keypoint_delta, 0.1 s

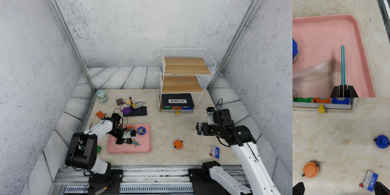R 341 653 338, 0 84 55, 100 0 0, 93. L -115 831 325, 60 79 -15, -14 -9 -99, 11. Camera 890, 0 75 66, 100 0 0

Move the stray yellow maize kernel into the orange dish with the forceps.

R500500500500500500500500500 L493550502547455501548452492
